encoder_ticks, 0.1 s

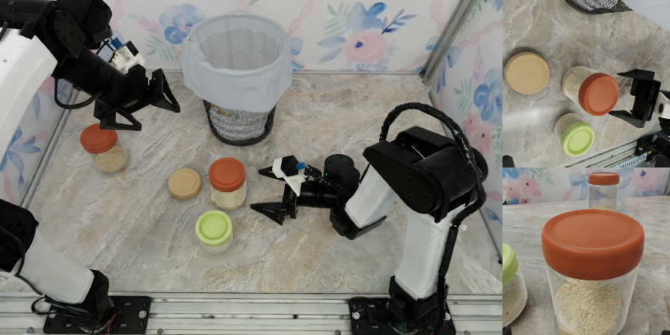R joints 28 112 23 76 -50 -9, 259 -23 70, 20 97 -15, 98 -20 -3, 93. L joints -10 90 102 -85 26 -19, 299 180 270, 18 -48 -86, 4 -87 49, 93. Camera -121 -1 714, 56 0 -83, 1 -100 0
2364,3325,2314,2907,1480,1945,93,1937,3073,3213,1085,2343,1830,93

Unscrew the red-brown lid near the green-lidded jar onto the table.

2388,3420,2425,2921,1441,1950,94,1937,3073,3213,1085,2343,1830,94
